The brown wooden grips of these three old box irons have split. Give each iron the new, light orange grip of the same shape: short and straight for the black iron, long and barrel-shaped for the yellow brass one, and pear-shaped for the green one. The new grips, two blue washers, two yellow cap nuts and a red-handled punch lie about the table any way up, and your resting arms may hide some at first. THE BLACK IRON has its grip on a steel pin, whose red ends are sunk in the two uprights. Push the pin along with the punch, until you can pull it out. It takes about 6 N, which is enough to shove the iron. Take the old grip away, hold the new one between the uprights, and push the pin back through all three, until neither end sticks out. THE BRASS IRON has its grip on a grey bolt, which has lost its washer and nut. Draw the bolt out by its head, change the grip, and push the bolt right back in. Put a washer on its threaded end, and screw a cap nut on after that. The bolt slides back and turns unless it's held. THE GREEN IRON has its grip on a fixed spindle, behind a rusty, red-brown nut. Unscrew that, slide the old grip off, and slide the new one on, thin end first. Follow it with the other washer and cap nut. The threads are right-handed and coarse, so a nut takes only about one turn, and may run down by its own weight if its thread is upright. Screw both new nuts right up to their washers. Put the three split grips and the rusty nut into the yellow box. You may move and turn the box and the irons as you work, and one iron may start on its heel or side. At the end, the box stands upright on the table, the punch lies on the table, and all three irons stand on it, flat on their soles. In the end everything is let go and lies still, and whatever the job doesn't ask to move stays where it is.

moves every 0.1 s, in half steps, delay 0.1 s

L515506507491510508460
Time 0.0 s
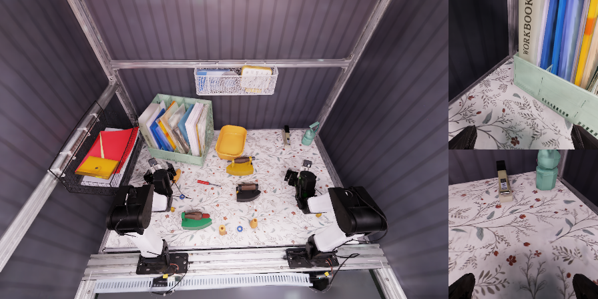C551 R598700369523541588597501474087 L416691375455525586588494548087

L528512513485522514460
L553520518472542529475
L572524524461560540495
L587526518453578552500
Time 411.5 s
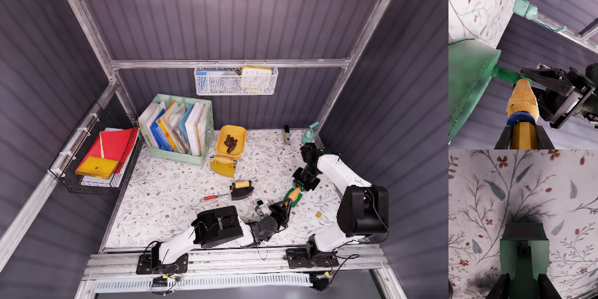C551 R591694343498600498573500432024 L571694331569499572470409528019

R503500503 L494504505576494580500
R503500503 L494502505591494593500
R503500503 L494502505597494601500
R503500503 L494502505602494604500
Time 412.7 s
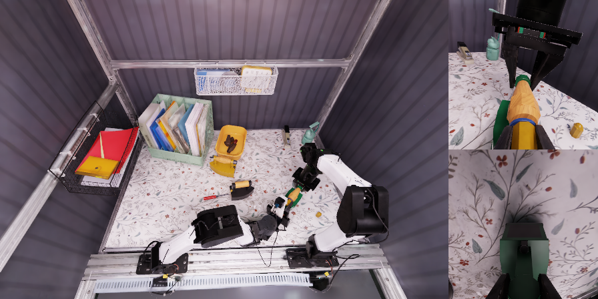C551 R590694343498600498573500432024 L573691329570499571570487430019

R503500503 L498498501605494607500
R503500503 L498498501605494607500
R505500504 L499498502605494607500
R505500504 L500498500607494610500
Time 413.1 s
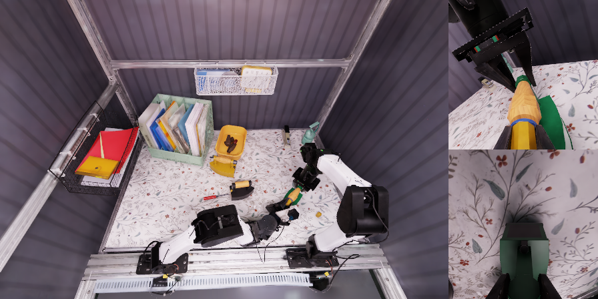C551 R590694343498600497573500432024 L575692328570499571561552440019

R505500504 L500498500609494610500
R505500504 L500498500605494609500
R505500504 L500498500603494607500
R505500504 L500500500594494598500
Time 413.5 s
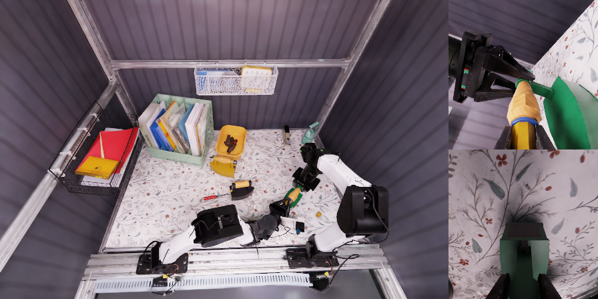C551 R590694343497600497573500432024 L575694327570499571522595480019

R505500504 L502500501583494586500
R505500504 L500500500559496562500
R505500504 L500502500538496541500
R505500504 L500502500522498523500
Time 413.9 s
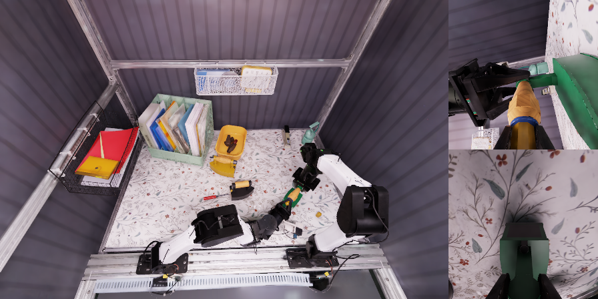C551 R590694343497600497573500432024 L575696328570499571485598516019

R505500504 L500502500512498514500
R505500504 L500502500508498509500
R505500504 L500502500505498506500
R505500504
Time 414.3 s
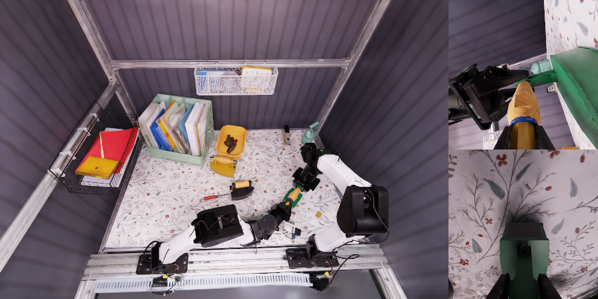C551 R590694343497600497573500432024 L575696328570499571479595522019

R505500504
R505500504
R505500504
R505500504
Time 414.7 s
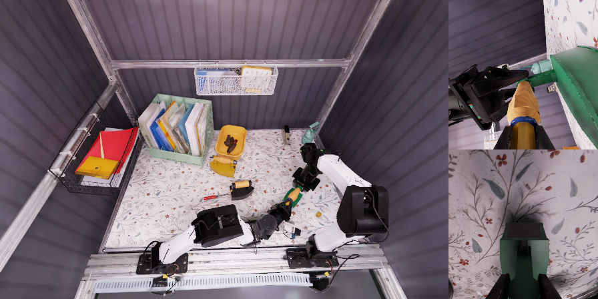C551 R590694343497600497573500432024 L575696328570499571478595522019

R505500504
R505500504
R505500504
R505500504
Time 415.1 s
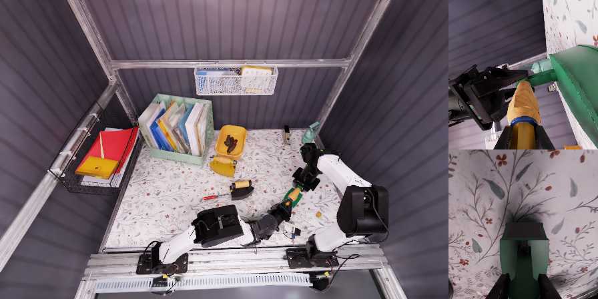C551 R590694343497600497573500432024 L575696328570499572477595523019

R505500504 L500502500499500502517
R505500504 L500502500500500500517
R505498504 L501502498498500499511
R503500503
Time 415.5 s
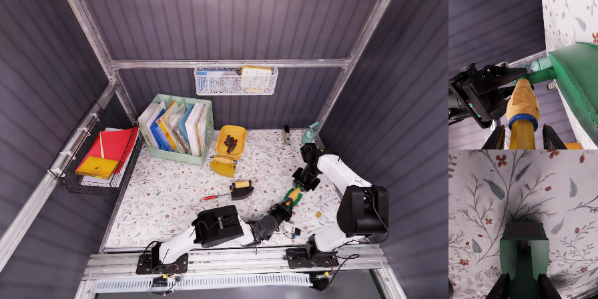C551 R590694343497600497573500432024 L575696328568500573476594523034

R503500505 L505498497
R503500505 L505498497
R503500505 L503498497481504480500
R503500505 L501496496462506459500
R503500505 L498498493432506429500
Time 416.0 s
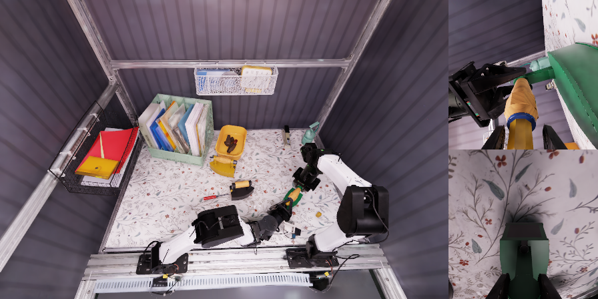C551 R591694343497600497573500432024 L575697328568500573480596519035

R503500505 L497498491410508406500
R501500502 L493494488396508389500
L494488486388508380500
L494484486383506375500
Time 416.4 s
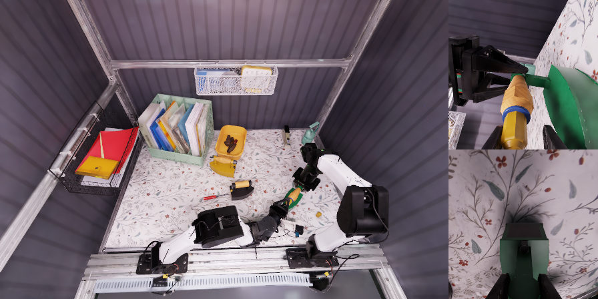C551 R591694343498600498573500432024 L574697327569501573520596480035

L494482486380506372500
L497476491379506369500
L499472496380504367500
L501466498380504367500
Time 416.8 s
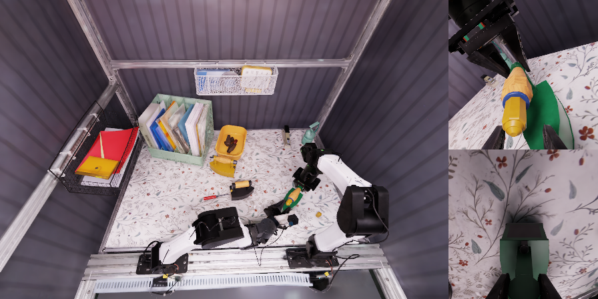C551 R591694343498600498574500432024 L572697325569503572563545437035

L500466500380502365500
L500468500380502367500
L500468500380502367500
L501468498380504367500
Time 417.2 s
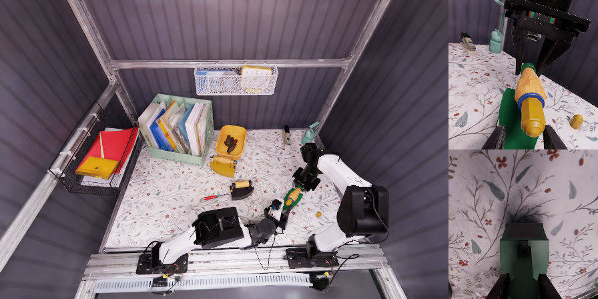C551 R591694343498600498574500432024 L571695327569502572568464436035

L500470500380502367500
L496470505380502367500
L495470509379500369500
L494472513390498381500
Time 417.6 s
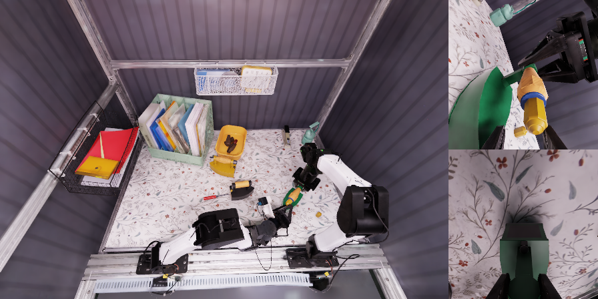C551 R591694343498600498574500432024 L570696326571501570525406477035

L491474516397496391500
L489478522426494421500
L486480525449492447500
L485484529471490470500
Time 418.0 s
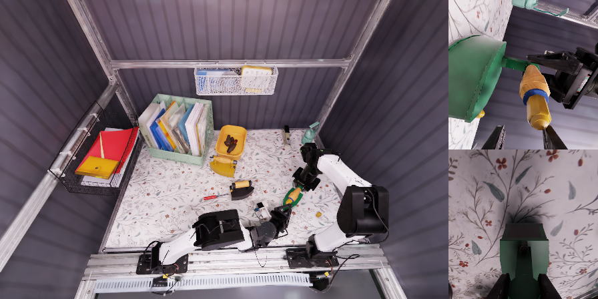C551 R591694343499600498573500432024 L571696325573500568479405522035

L485486529484490485500
L485488529492490493478
L485488529495490496478
L486490527498490499488
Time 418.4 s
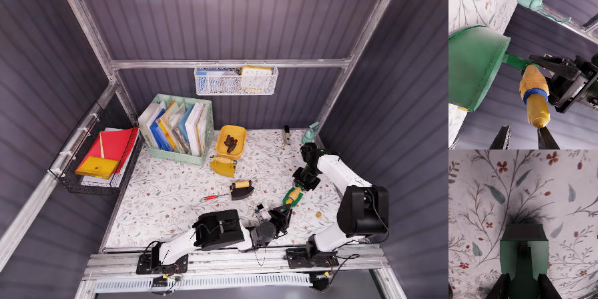C551 R591694344500600499573500432024 L571696325573499569469410531019

R497500497 L488490526498490501500
R497500497 L488490526499490502500
R497500495 L487490523500490500500
R495500494 L487490521517490513500
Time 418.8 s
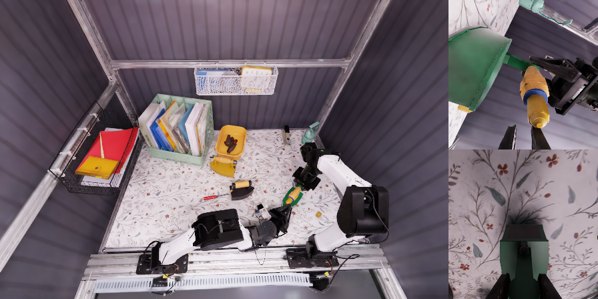C551 R591694344500600500573500432024 L571696325572501569470410532013

R496500493495498503490 L490492518533490529500
R496500493495496503490 L490492520558490555500
R494500492495496503490 L489490524578490574500
R494500492494496505490 L489490522593490587500
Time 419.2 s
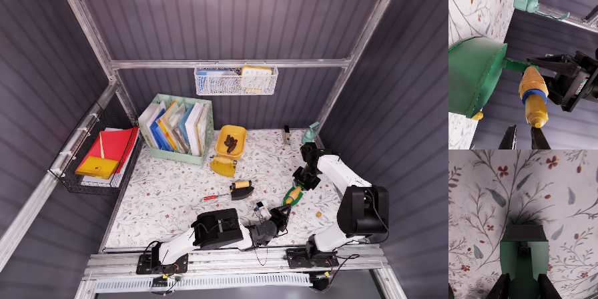C551 R592694345500600500573500431024 L570696326572501569485403517013

R495500490494496505490 L490488520601490594500
R494500492494496505490 L493486517604492597500
R494500492494496505490 L493484515606492599500
R494500492494498505490 L496482513606492599500
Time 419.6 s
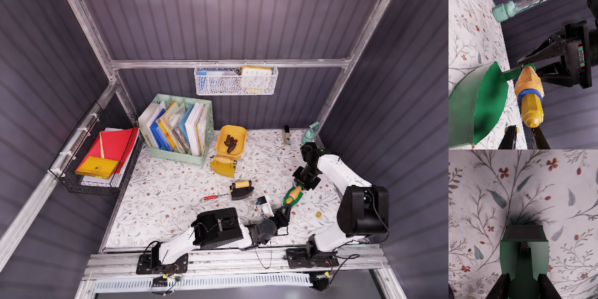C551 R592694345501600501573500432024 L570695327571502570530409473013

R492500491494498505490 L497480511606494597500
R493500489 L497480510606494597500
R493500489 L500478508606496597500
R493500489497502503490 L501478504608496598500
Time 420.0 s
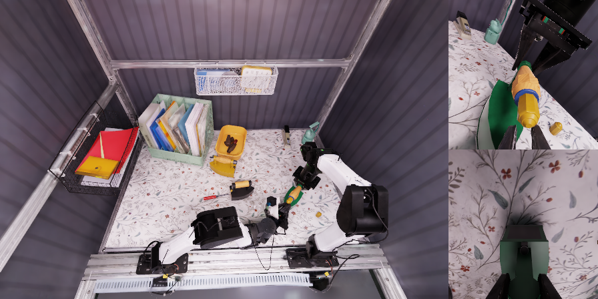C551 R592694345501600500574500433024 L571694327571503571564456438013

R493500489497502503490 L504474501608498598500
R493500489497504503490 L506472495606500597500
R493500489497504503490 L509472492606502597500
R493500489 L515470486604504597500
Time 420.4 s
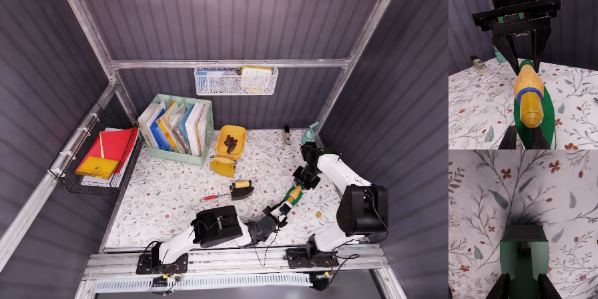C551 R592694345501600500575500433024 L571695329567504574571525434013

R495500490 L523470472604510599500
R495500490 L531470461603514600500
R497500491 L533470460603516600500
R497500491 L534468458601516600500
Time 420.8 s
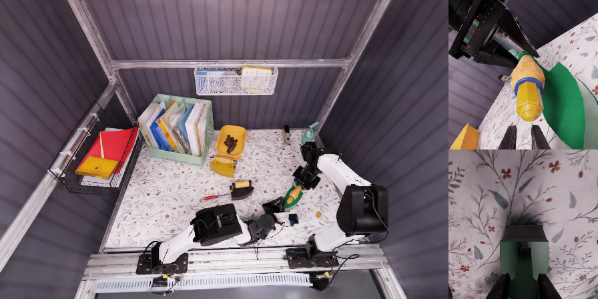C551 R592694345501600500574500433024 L570697331564504577542582460013

R497500491 L536468459602518598500
R497500491 L536468459591518586500
R497500491 L536468459581518577500
R499500491 L538468459560518552500
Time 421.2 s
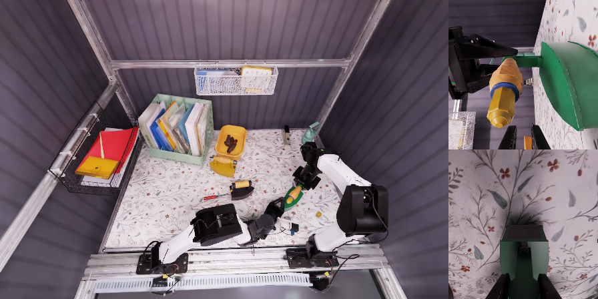C551 R592694345500600500573500432024 L570700331564505577493600500013

R498500493 L538468459541518529500
R497500495 L538468459524518511500
R499500496 L536470457515518500500
L536472457509518497500
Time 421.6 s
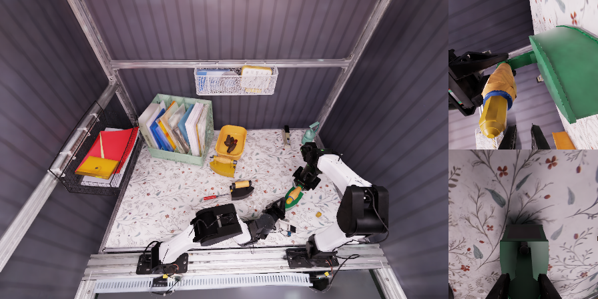C551 R592694345500600500573500431024 L569700331564504577472595517013

L536472459508518494500
L530474463505516491500
L524480468502514492500
L521482473502514492500
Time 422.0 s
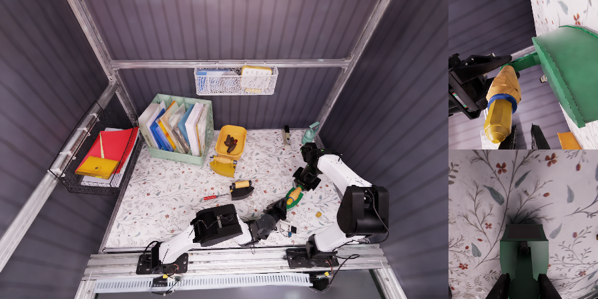C551 R592694344500600499574499432024 L571699330564503576471594520013

R498500506 L520482477502512492500
R498500508 L517482480502512492500
R500500508 L515482484500510492500
R500500508 L515484484500510492500
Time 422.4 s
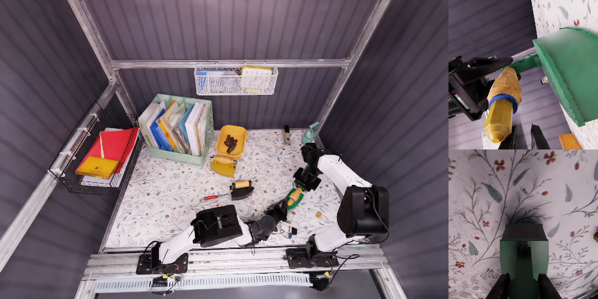C551 R592694343500600498575498433024 L571699329565503576471594521013

R499500510 L515484486500510492500
R499500510 L512484487500508492500
R497500511 L512486489500506492500
R497500511 L510486488500506494500
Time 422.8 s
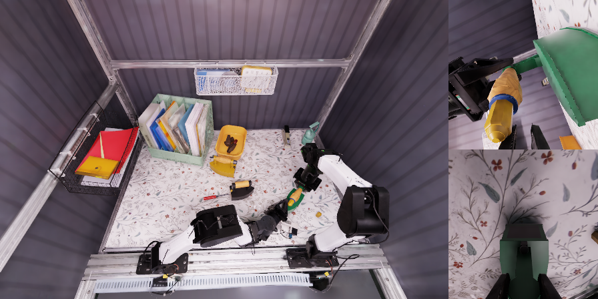C551 R592693343501600497575498433024 L571699329566503575472594521013

R497500511 L509486490500506494500
R497500511 L509486490500506494500
R497500511 L509486490500506494500
R497500511 L509486490500506494500
R497500511 L509486490500506494500
R497500511 L509486490500506494500
R497500511 L509486490500506494500
R497500511 L509486490500506494500
R497500511 L509486490500506494500
R497500511 L509486490500506494500
R497500511 L510486488500506494500
R497500511 L509486490500506494500
R497500511 L509486490500506494500
R497500511 L500484481500504492500
R497500511 L487480473501504490500
R497500511 L472472456499504496528
R496500513 L458464439499504504528
R497500511 L457416435498504499515
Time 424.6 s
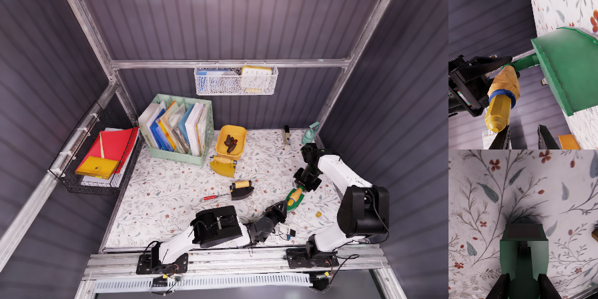C551 R592693342500600497572498431024 L570698325568502573473594522032

R498500514504492501490 L449390453
R498500512504488501490 L439438509498482508500
R499500510504488501490 L440500540494472519500
R499500510502488501490 L451568550493472531500
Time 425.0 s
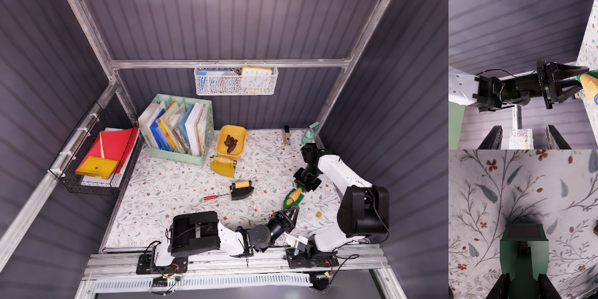C551 R592693342500600497570498429024 L569669309577487563494596528040

R499500510502490501490 L460598550490472539500
R499500510502494501490 L458594554491470537500
R500500508 L460586555492470533500
R500500508 L458580554493470529500
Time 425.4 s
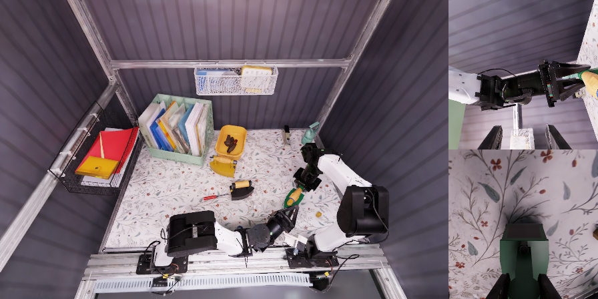C551 R592693343500600497573498432024 L568669309577489563492596527040

R500500506 L458580554493470529500
R500500506 L465572548494472527500
R500500506 L470556543496476522500
R500500506 L478540531495480515500
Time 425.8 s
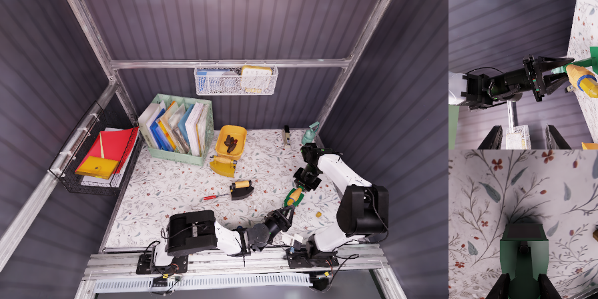C551 R592693343500600497574498433024 L566675312575495566484595525040

R501500504 L484530518497486511500
R501500504 L491518508498492506500
L497510503
L500506500
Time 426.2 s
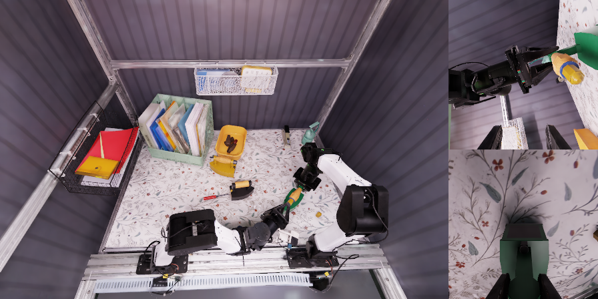C551 R592693343500600497574498433024 L563678315570500572477594523040

L502504499
L503504497
hold
L502496499
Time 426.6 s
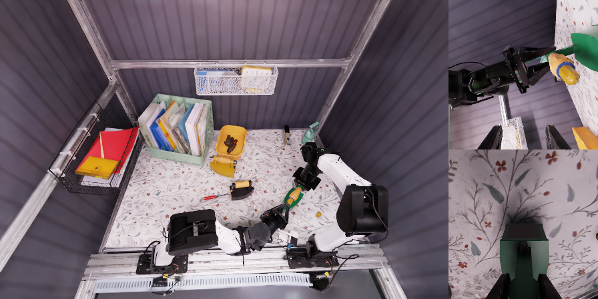C551 R591694344499600498574499432024 L563680315569501572476594523040

R503500497 L502494499
R504500495 L502494499
R504500495 L502494499
R504500495 L501494498
R504500495 L501496498
R502500494 L500496500
R502500494
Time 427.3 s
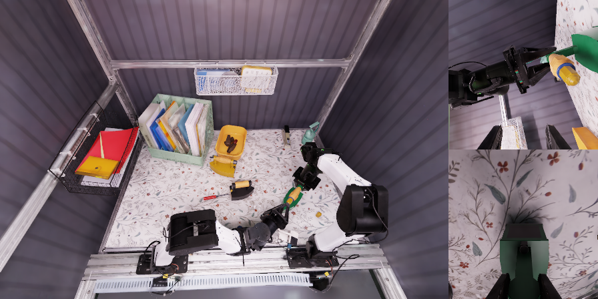C551 R591694344499600498574500432024 L563679315569500572476594523040

R504500495
R504500495
R504500495499500498520 L494508506495502509520
R501500496499500498520 L488516513490504518520
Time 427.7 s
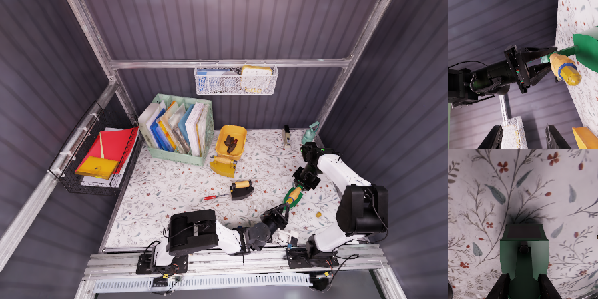C551 R591694344498600498574500432026 L563679315569500572476595522044

R504500495499500498514 L459518538481504530511
R507500492 L434506557472504537500
R505486483493498496500 L404490582461498540500
R504472472489498497500 L386490593450494541500
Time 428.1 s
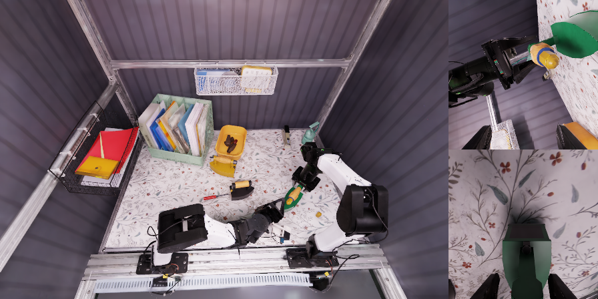C551 R591694345498600499573501432043 L556681323568515572465593514059

R503450482494498498500 L373514595436488545500
R504426499501500496500 L369530594426484544500
R504434507505500497500 L366540589415478539500
R503452503 L362546581408474535500
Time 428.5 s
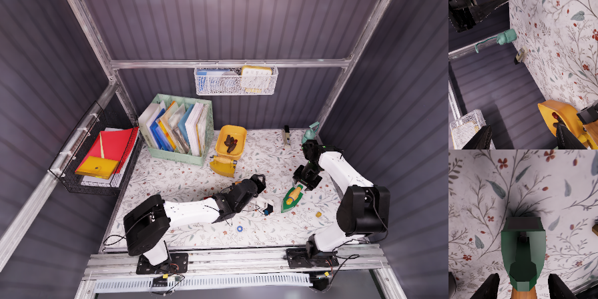C551 R591688344498600497573500432043 L537675344555543572453587485059

R504474493 L360550574400466526500
R505482491 L364558567396462519500
R503484497 L369578565396458512500
R504484499 L375586560398456506500
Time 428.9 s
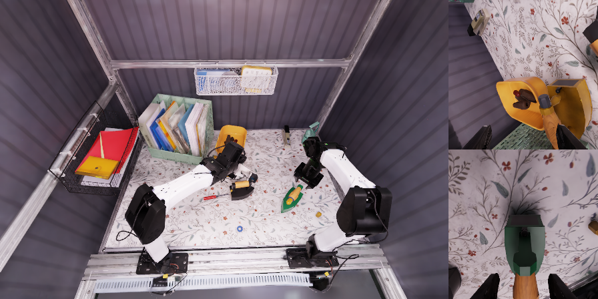C551 R591686344498600497573500432043 L517675367536572560457570442059

R504484501 L399576544414462501500
R504484501 L422560531430468497500
R504486501 L452540500449482497500
R504490499 L475522486466492496500
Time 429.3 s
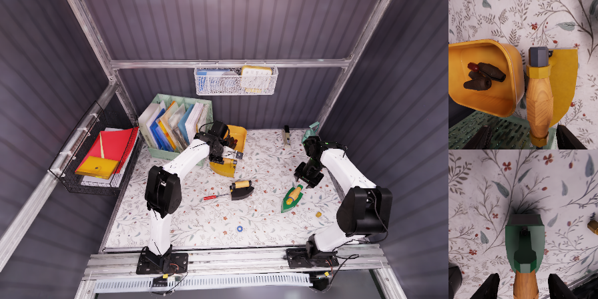C551 R591685344498600497573500432043 L501684384525589539476544414059

R503494497 L492510470476500497500
R502496499 L498504472484502499500
L501500475487502500500
L500502479489502501500
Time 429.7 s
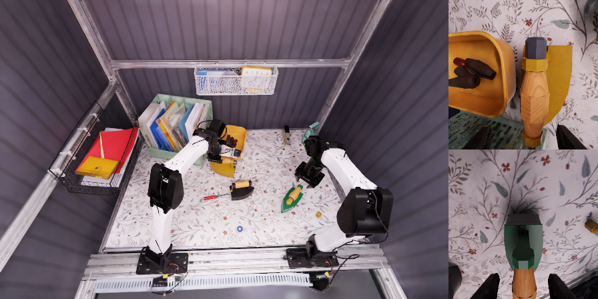C551 R591684344499600497573499432043 L499685384525591532479538410059

L500502479489504501500
L500502481489504501500
L499502483492504500500
L500504487494502500500
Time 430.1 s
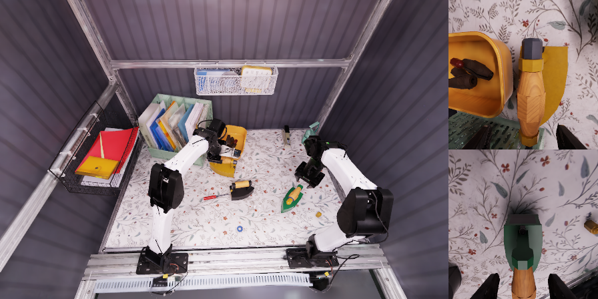C551 R592684344499600497573499432043 L499685383525592530479535409059

L499504491
L499502496
hold
hold
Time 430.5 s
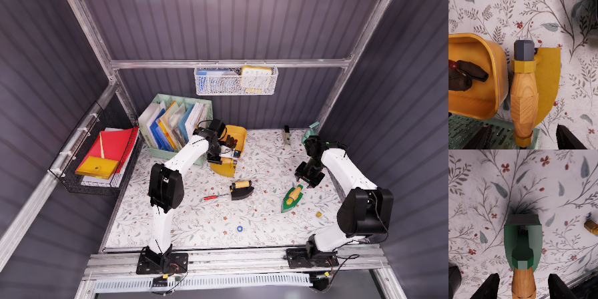C551 R592684344499600497573499432043 L499686381525593527479533408059

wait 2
L508504509505502497500
L516510517507502496500
L521530521507500498500
L521554521
L518566516500500500500
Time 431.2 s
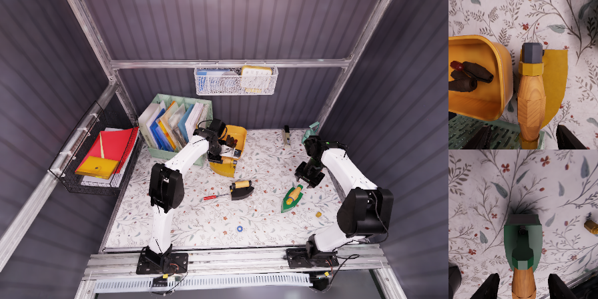C551 R592684344499600497573499432043 L500687383527592530479536409059

L517564513498500501500
L514540510
L510522507
L507508504
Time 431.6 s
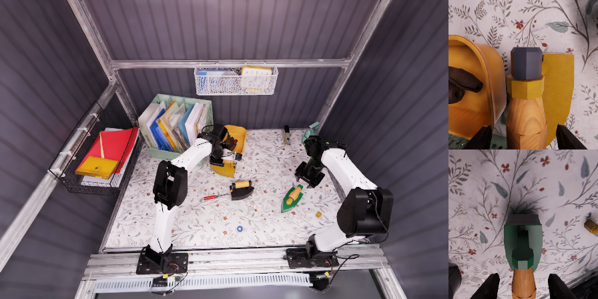C551 R592684344499600497573499432043 L502695385526593528478533408059

L506506502
L504506499
L504506499
L504508499500500500462
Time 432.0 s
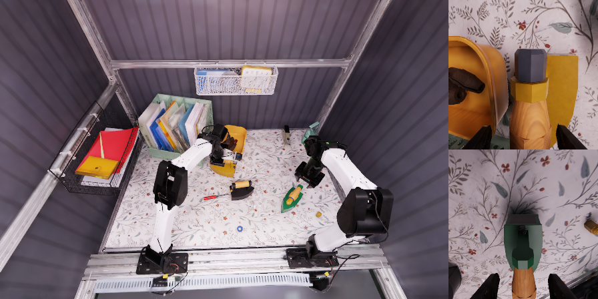C551 R592684344499600497573499432043 L502696385526592528478534409059

L504504499500500500462
L502504499500500500479
L501500502502498501489
L501500504502498501489
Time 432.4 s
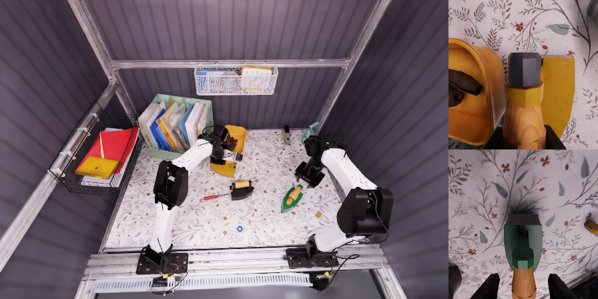C551 R592684344499600497573499432043 L502696384526592528478534408033

L501500502502498501489
L498494499499500502490
L495490494497500503490
L496470493
L495452490
L494432492
L495414494
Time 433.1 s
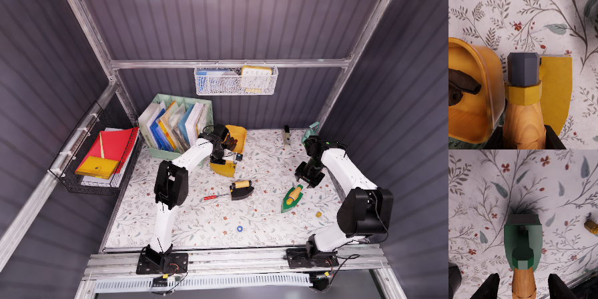C551 R592684344499600497573499432043 L502696384525593526478531408033

L498398499
L503384509512502495490
L507382519520498489490
L511380526527492485490
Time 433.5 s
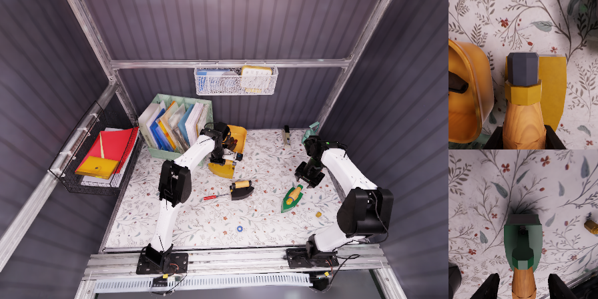C551 R592684344499600497573499432043 L501695381520597517477521405033

L515380527529478480490
L517376528533466474490
L506374514532446470490
L496372505531430466490
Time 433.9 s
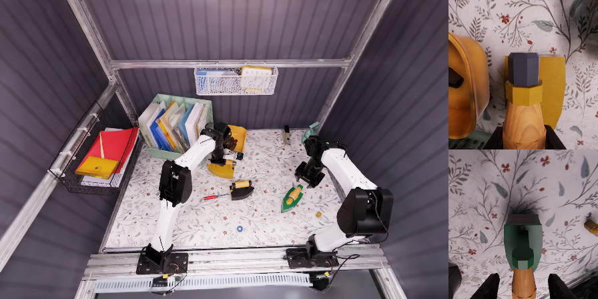C551 R592684344499600497573499432043 L501695381518597517488520403033

L471372487527414466490
L450374479525404466490
L433376471524396468490
L424378468522392469490
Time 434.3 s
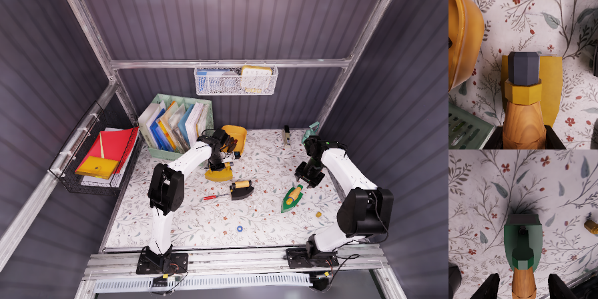C551 R592684344499600497573499432043 L496695373514597522526518405033

L423380472521390473490
L422378476523390473490
L420376482523388478490
L412380480524386484490
